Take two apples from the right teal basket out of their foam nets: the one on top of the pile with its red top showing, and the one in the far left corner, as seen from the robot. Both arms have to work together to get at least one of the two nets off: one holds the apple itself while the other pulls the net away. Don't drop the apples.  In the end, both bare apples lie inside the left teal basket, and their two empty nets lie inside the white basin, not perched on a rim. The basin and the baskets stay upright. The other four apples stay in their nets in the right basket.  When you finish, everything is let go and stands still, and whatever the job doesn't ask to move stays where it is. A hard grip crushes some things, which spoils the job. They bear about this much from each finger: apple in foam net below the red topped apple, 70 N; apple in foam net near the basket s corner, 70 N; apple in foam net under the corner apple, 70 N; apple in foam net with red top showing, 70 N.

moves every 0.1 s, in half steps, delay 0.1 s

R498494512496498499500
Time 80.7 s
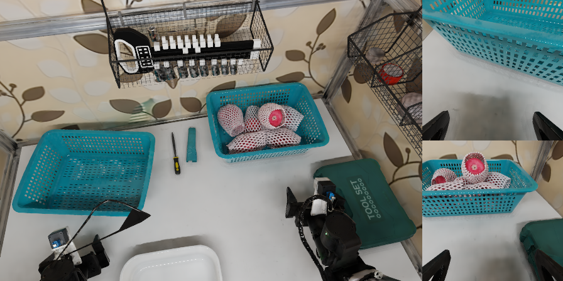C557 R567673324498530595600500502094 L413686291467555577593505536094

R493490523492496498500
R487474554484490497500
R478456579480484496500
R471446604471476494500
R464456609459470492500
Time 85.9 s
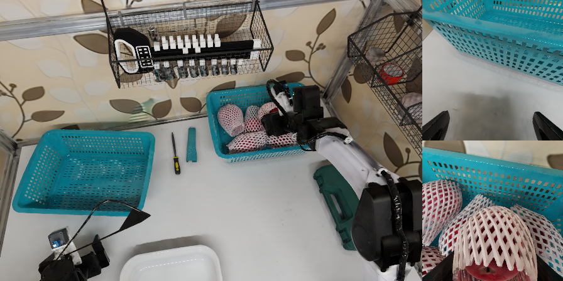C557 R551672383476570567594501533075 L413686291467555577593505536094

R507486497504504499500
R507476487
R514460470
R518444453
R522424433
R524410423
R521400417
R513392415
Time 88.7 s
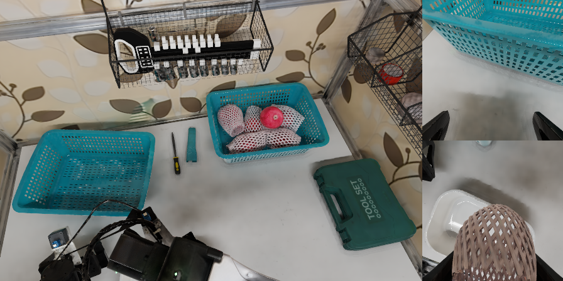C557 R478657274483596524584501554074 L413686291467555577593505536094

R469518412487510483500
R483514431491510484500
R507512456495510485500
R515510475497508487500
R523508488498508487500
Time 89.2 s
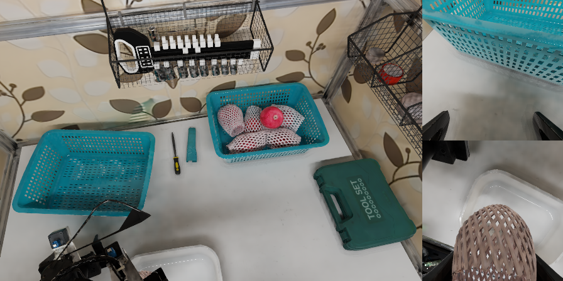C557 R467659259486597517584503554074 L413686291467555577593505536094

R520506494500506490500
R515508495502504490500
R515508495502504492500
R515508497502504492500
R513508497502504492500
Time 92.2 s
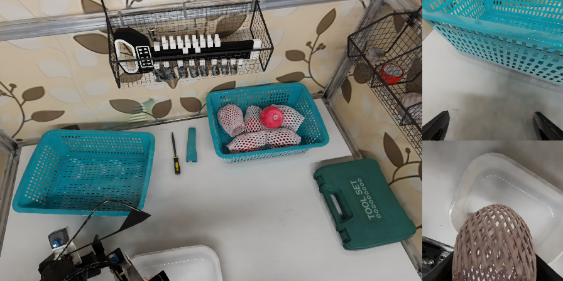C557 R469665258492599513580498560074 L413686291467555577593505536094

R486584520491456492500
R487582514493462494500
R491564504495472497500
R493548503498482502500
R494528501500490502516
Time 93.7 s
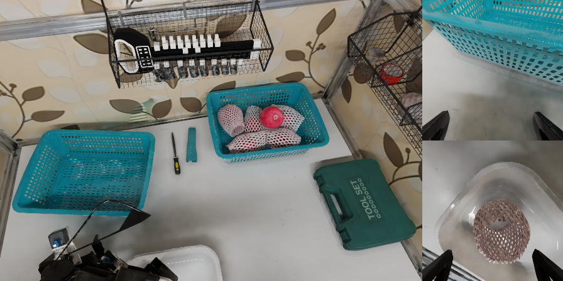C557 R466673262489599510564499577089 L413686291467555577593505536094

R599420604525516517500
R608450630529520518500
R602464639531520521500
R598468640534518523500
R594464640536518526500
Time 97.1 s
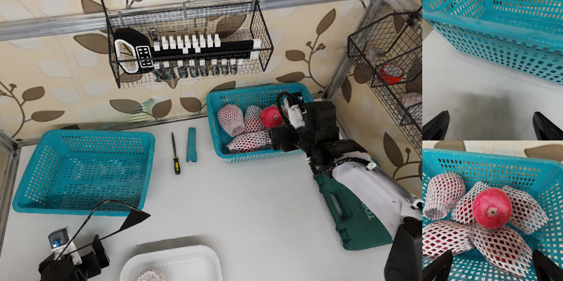C557 R556664367482567572597500524089 L413686291467555577593505536094

R497478514510498502500
R498482512508498502500
R498484510508498502500
R498486510508498502500
R498486510508498502500
R496486509506498501500
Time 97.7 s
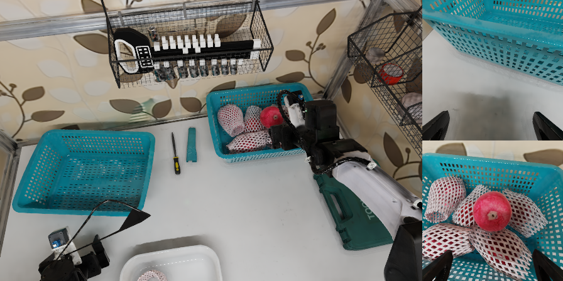C557 R556663367482565573597500524089 L413686291467555577593505536094

R496488507506498501500
R498488508506498501500
R498488508506498501500
R498488508506498501500
R496488507506498501500
R498488508506498501500
R498488508
R499490506
R497490505
R495496513
R494500519
R492514537
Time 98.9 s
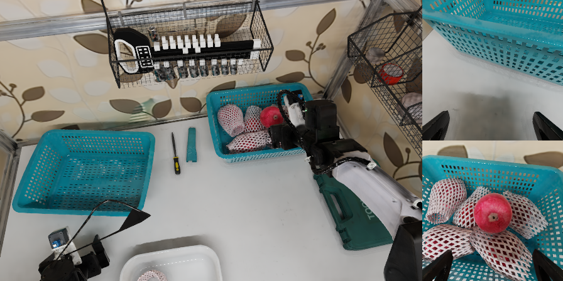C557 R555663368481565574597500524089 L413686291467555577593505536094

R490524551
R485534562
R484540566
R485534562
R484528558506500501500
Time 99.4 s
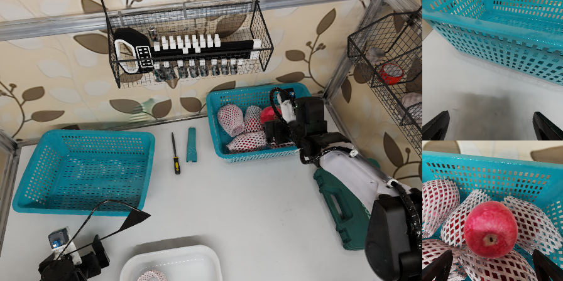C557 R554672378481566573597500524089 L413686291467555577593505536094

R486514546506500501500
R488506536508500502500
R491502523506500501494
R492500517504500501494
R494498511504500501488
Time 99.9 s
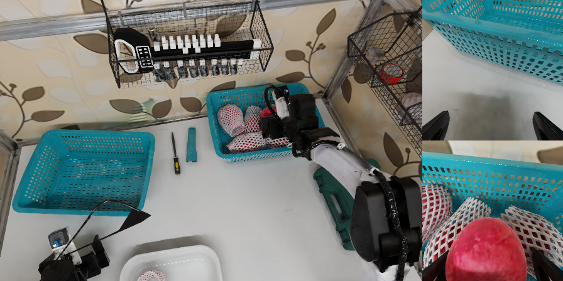C557 R552676385481564574597500524086 L413686291467555577593505536094

R494498507504500501488
R497494504502500500488 L502494500
R503490505502502498488 L502488500
R504476499502502498488 L506462501
R505462495502502498488 L509434504
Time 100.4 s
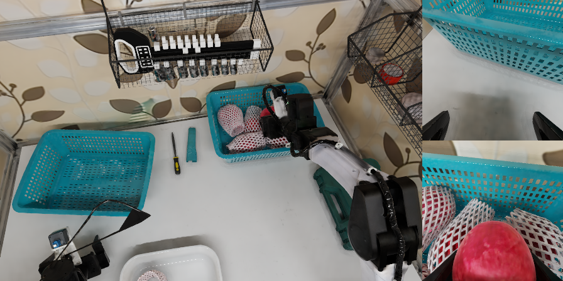C557 R551676385480564574597501526070 L413686290468556576593505536094

R509436486502502498488 L516398509
R511412478502502498494 L521382506500500500500
R510388459504502499494 L535394501494508499500
R511368447506502499494 L544414497490518498500
R502360431507502504504 L563448501488534498500
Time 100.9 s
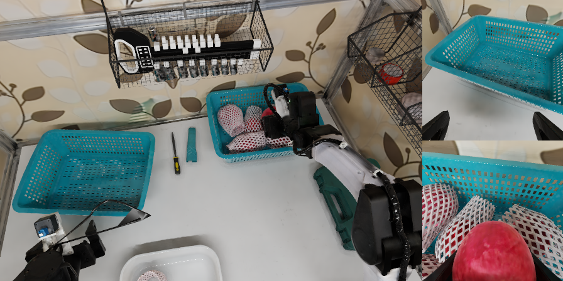C557 R551672382480567572597501526069 L418662295471549582595503532094

R492364417506502509500 L582464509491550496500
R463388403497502524500 L602468519495566495500
R436410393488500538500 L613460527503576495500
R404434389476498558500 L622452533509582494500
R382450386467498573500 L627452536511586494500
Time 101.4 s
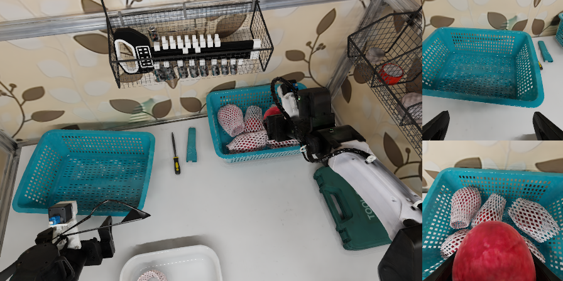C557 R547655366474567569596511525069 L433653298498551586600500502094

R370456386460498584500 L632450535513588495500
R364454385457498591500 L632442535516590493500
R362448386456500595500 L631438531518590491500
R361436392460500598500 L631436529518590491500
R357422399464500599500 L626442522518588491500
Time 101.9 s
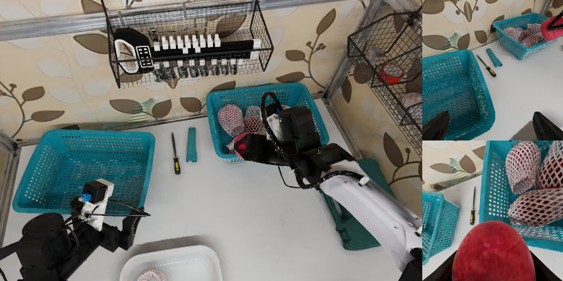C557 R523657344443567548580559513069 L454646307543545578589497454094

R356414403465500601500 L623446515516586491500
R372408419473500594500 L603458507512574492500
R388404430478502587500 L586466499509562494500
R419400455490502571500 L557478489505544495500
R442398472498502559500 L538486485503530496500
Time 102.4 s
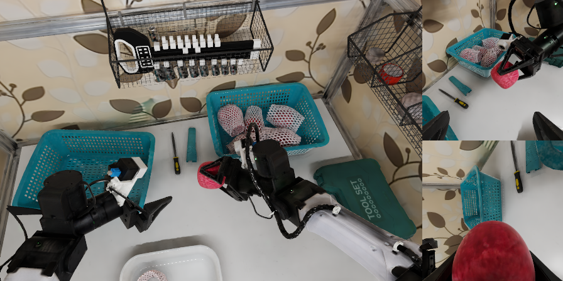C557 R498658325418546533545589488069 L472638313574537556561499421094

R469402492508502542500 L521494486500520498500
R484416497512502529500 L517496489500514498500
R493430496512500521500 L514496493500510498500
R495440493513498517500 L511496494498508498500
R495444493514498513500 L509498496498508498500
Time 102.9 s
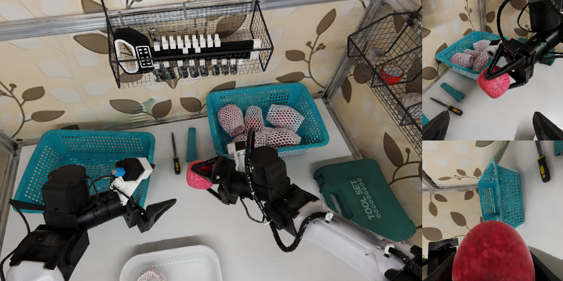C557 R493652324412534534529594483069 L475637312578536551555500416094

R496446491514498513500 L509496496498508498500
R498448491514498511500 L509496496500508498500
R498448491514498511500 L509496496500508498500
R498448491514498511500 L509494496500506498500
R498448491514498511500 L509494498500506498500
R498448491514498511500 L509496498500506498500
R498448491514498511500 L509494498500506498500
R498448491514498511500 L509496498500506498500
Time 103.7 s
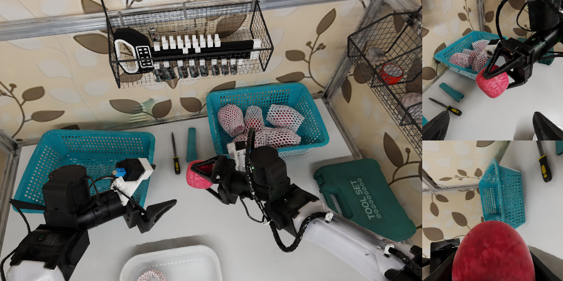C557 R493652324412533534529594483069 L475637312578536550554499416094

R497450493514498511500 L509496498500506498500
R497460495511498508500 L509496498500506498500
R498478498507498506500 L509496498500506498500
R498494498 L509496498500506498500
L507494497500506498500
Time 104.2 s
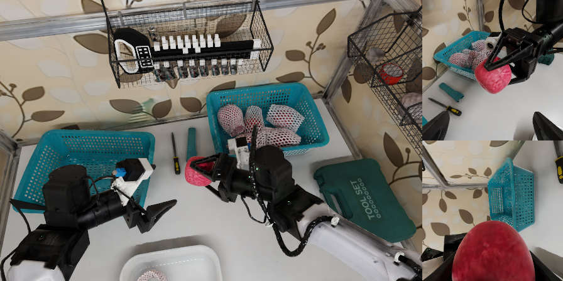C557 R492646323410527535525596489069 L476637312579536550554499416094

L505494497
L503496496
hold
hold
hold
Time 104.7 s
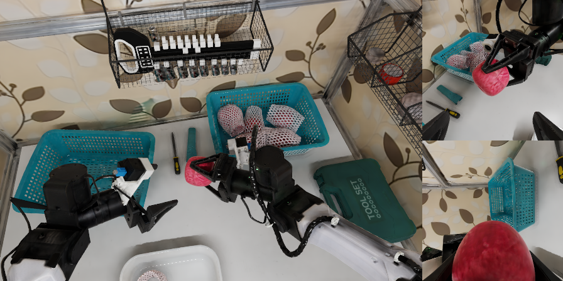C557 R492646323410527535524596489069 L476636311580535549552499415094

hold
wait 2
L507502506
L514506509
L532514521
L545522532
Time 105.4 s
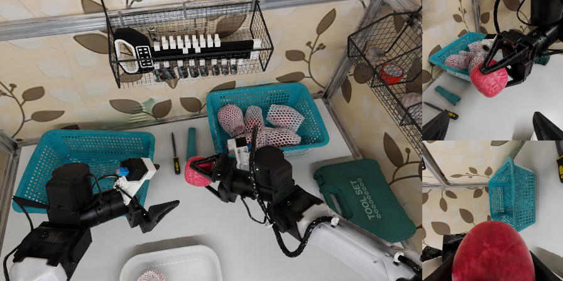C557 R492646323410527535524596489069 L478637311581536547551499414094

L554524544
L557524552502492500500
L550518553504490499500
L545512552506488499500
L532506545506488499500
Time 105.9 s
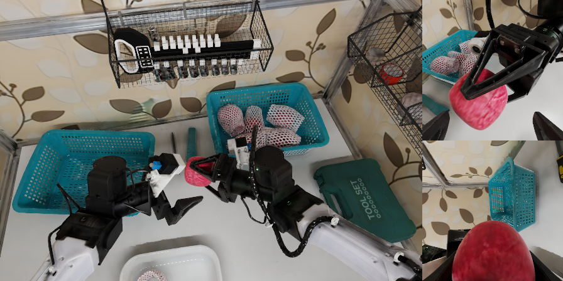C557 R492646323410527535524596489069 L491644317582537543548497412094

L525502540506488499500
L517500528504492499494
L510500520502492498494
L505498513502494498488
L506496511502496498488
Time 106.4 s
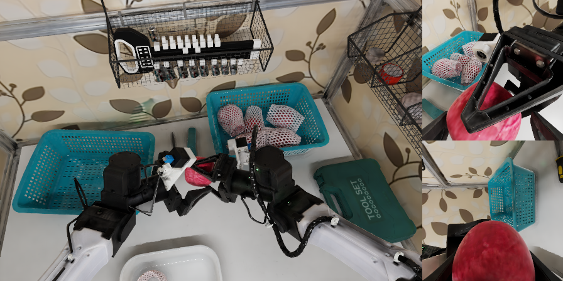C557 R492646323410527535524596489069 L494645322580537547551499414085

L507496507502498498488
L508498502501500496488
R500500502500500500525 L508498500501502496488
R500500502500500500525 L508498500501502496488
R500502502500500500516 L508496500501502496488
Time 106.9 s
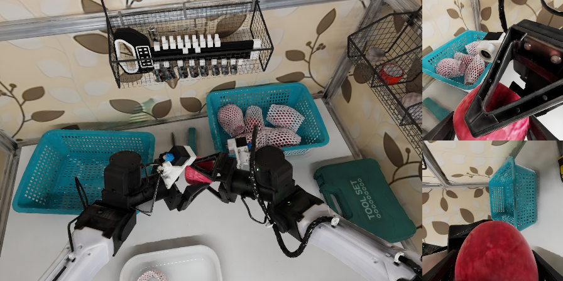C557 R492645323410525535523597490085 L494646323579537548552499415074

R502510502 L506490499503500496494
R502512502 L506490501503500496494
R502512502 L506490501503500496494
R508510500 L504490499503500496504
R515508497 L502488498
R535502489 L491484492
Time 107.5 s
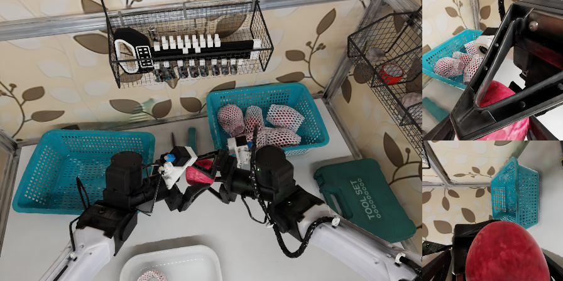C557 R492644322410525535523597491093 L494646323579538548552499414074

R555498481 L480480488
R573498484500500488500 L446476483500492498500
R585502495506502479500 L421474478498486502500
R582522521517502457500 L378476485491472506500
R574554538521502437500 L358472494488464508500
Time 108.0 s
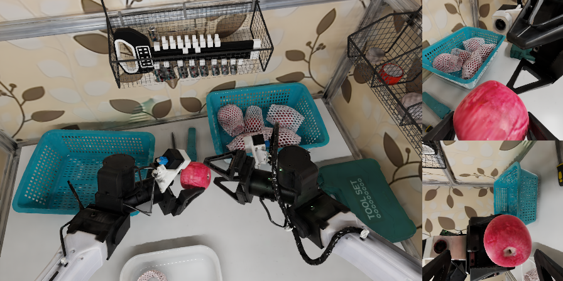C557 R504637321411524538526597499093 L486646320578540548555494417074

R561586563528502414500 L347474501485456511500
R561606580533504399500 L338486506481450514500
R565628593535506387500 L332494511478444516500
R573644594535508380500 L329492516478442518500
R579640594535510377500 L329482518480442518500
